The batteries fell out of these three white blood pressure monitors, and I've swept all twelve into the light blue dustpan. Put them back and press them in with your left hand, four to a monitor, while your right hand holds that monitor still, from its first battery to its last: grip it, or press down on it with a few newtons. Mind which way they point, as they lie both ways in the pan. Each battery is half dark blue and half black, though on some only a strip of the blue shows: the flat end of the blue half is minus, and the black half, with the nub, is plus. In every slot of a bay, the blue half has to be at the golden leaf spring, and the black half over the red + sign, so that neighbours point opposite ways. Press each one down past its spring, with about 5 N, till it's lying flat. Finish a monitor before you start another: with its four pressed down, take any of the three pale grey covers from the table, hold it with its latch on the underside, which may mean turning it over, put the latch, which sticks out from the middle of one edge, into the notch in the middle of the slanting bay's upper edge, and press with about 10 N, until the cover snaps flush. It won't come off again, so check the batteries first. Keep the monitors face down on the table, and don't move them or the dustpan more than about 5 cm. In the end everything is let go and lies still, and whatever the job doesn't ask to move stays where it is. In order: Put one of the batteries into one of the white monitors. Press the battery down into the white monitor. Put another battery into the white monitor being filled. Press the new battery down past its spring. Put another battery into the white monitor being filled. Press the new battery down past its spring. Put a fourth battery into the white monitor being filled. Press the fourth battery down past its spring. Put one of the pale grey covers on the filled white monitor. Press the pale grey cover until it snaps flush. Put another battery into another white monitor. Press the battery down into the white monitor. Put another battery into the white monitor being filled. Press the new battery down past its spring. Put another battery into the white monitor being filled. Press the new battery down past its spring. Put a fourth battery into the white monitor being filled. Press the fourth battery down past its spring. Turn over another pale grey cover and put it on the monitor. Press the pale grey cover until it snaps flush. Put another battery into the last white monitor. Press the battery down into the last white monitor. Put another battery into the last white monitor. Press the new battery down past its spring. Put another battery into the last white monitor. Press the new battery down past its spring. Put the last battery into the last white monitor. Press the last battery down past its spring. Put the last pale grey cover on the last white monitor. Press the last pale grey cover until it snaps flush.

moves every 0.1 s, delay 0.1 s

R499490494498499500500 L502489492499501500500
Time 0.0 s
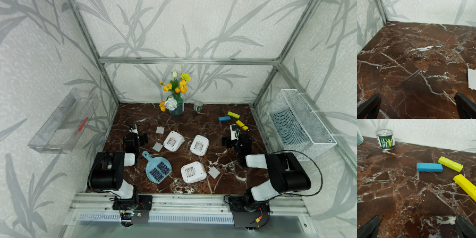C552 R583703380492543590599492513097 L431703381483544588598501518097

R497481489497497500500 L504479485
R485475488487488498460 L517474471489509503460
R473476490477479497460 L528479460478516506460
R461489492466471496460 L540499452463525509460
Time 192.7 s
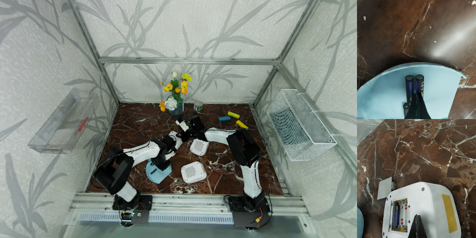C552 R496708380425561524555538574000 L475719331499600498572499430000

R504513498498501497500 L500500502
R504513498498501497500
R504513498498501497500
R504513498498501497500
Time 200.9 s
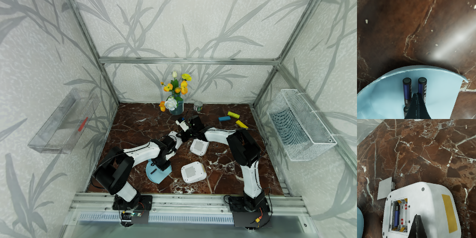C552 R496708380425561524555538574000 L475719332498600500572501431002

R504513498498501497500 L502501498499500500509
R504513498498501497500 L503501496
R504513498498501497500 L503501497
R504513498498501497500 L503501497
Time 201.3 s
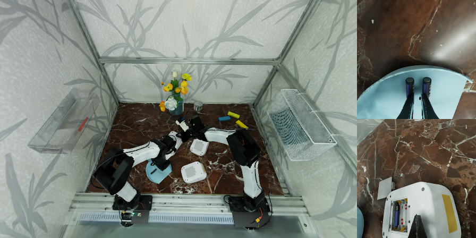C552 R496708380425561524555538574000 L474719332497600501572503431012

R504513498498501497500 L504492497
R504513498498501497500 L504483497
R504513498498501497500 L507486496
R504513498498501497500 L508490497
R504513498498501497500 L505493498
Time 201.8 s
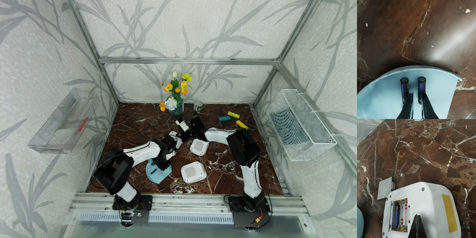C552 R496708380425561524555538574000 L476718331500600499571500430012

R504513498498501497500 L503494500
R504513498498501497500 L500494502
R504513498498501497500 L499494503
R504513498498501497500 L498494503
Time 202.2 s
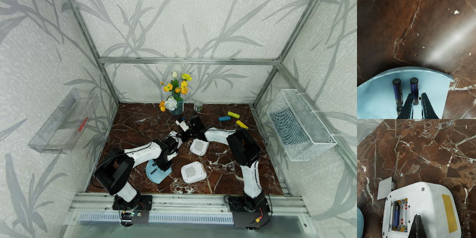C552 R496708380425561524555538574000 L478718330500600498571499430012

R504513498498501497500 L498494503
R504513498498501497500 L499494504
R504513498498501497500 L499494504
R504513498498501497500 L498496502
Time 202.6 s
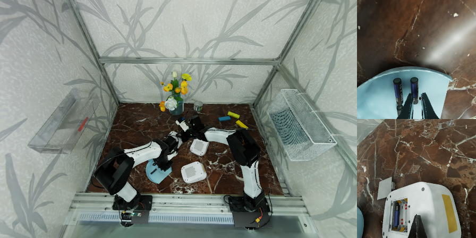C552 R496708380425561524555538574000 L478717330500600498572499431012

R504513498498501497500 L498498501
R504513498498501497500 L498499501
R504513498498501497500
R504513498498501497500
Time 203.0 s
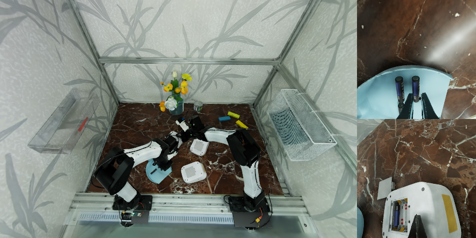C552 R496708380425561524555538574000 L478717331499600499572500431012

R504513498498501497500
R504513498498501497500
R504513498498501497500 L497502503500500499488
R504513498498501497500 L493506505500500499488
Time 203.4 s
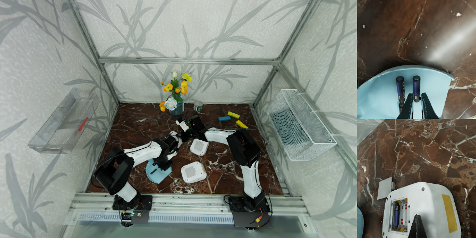C552 R496708380425561524555538574000 L477717331499600499572500431007

R504513498498501497500 L494506504
R504513498498501497500 L494505502
R504513498498501497500 L496506499
R504513498498501497500 L496506498
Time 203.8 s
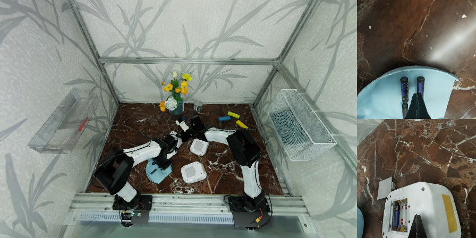C552 R496708380425561524555538574000 L477717332499600499573500431000

R504513498498501497500 L496506498
R504513498498501497500 L496505498
R504513498498501497500 L497504498
R504513498498501497500 L499503499
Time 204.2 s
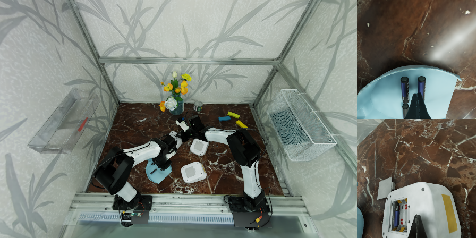C552 R496708380425561524555538574000 L476718332499600499572500431000

R504513498498501497500 L500502499
R504513498498501497500
R504513498498501497500
R504513498498501497500
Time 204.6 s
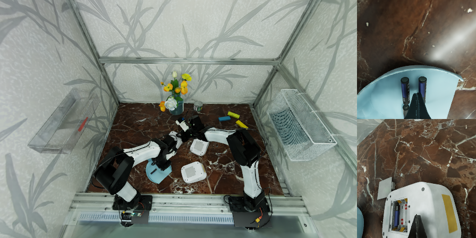C552 R496708380425561524555538574000 L476718332499600499572500431000

R504513498498501497500
R504513498498501497500 L500503499
R504513498498501497500 L501506499
R504513498498501497500 L501505500
R504513498498501497500 L501504500
R504513498498501497500 L501502500
R504513498498501497500
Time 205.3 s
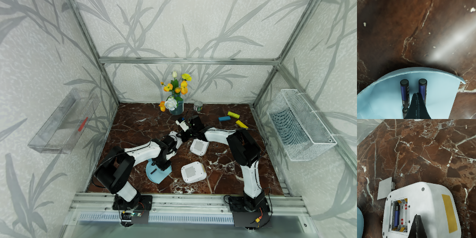C552 R496708380425561524555538574000 L476719332499600499572500431000

R504513498498501497500
R504513498498501497500
R504513498498501497500
R504513498498501497500
R504513498498501497500
R504513498498501497500
R504513498498501497500
R504513498498501497500
R504513498498501497500
R504513498498501497500 L500501499499500500514
R504513498498501497500 L500499500500500500512
R504513498498501497500 L501498500500500499509
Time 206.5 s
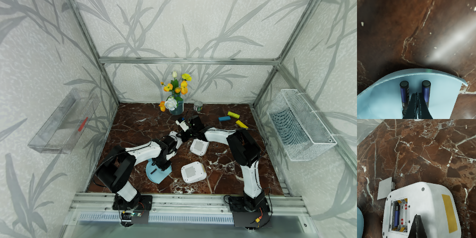C552 R496708380425561524555538574000 L475720332498600499572500431008

R504513498498501497500
R504513498498501497500
R504513498498501497500
R504513498498501497500 L501489500
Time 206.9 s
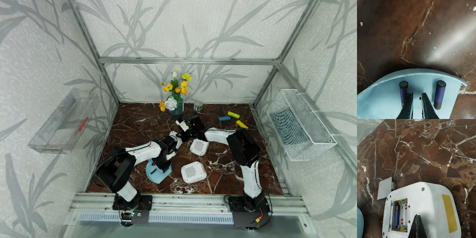C552 R496708380425561524555538574000 L476720331498600498572500431013

R504513498498501497500 L501480501
R504513498498501497500 L505483501
R504513498498501497500 L509488501
R504513498498501497500 L508495499
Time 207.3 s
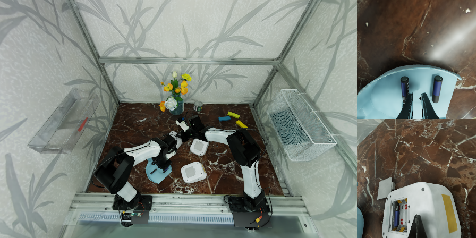C552 R496708380425561524555538574000 L476718332499600498572500431013

R504513498498501497500 L507498499
R504513498498501497500 L505498501
R504513498498501497500 L504498502
R504513498498501497500 L503497502
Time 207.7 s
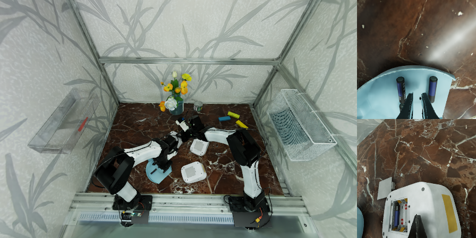C552 R496708380425561524555538574000 L477717331499600498572500431013

R504513498498501497500 L503497501
R504513498498501497500 L503497502
R504513498498501497500 L502498502
R504513498498501497500 L501498502
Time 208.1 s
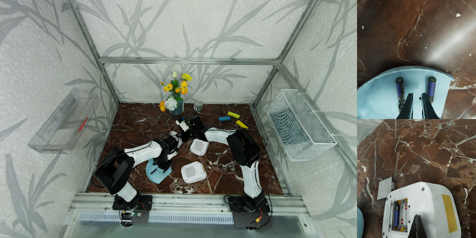C552 R496708380425561524555538574000 L478717331499600498572500431013

R504513498498501497500
R504513498498501497500
R504513498498501497500
R504513498498501497500
R504513498498501497500
R504513498498501497500
R504513498498501497500 L496500502500500500488
R504513498498501497500 L493500505500500500488
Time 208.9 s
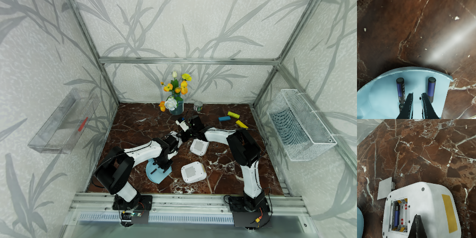C552 R496708380425561524555538574000 L478717331499600499572500431007

R504513498498501497500 L494500504
R504513498498501497500 L495500504
R504513498498501497500 L497500502
R504513498498501497500 L498500502
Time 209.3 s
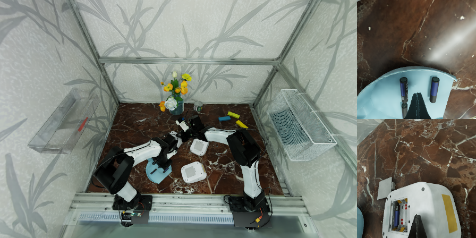C552 R496708380425561524555538574000 L477717332499600499573500431000

R504513498498501497500 L498500502
R504513498498501497500 L498500501
R504513498498501497500 L498500501
R504513498498501497500
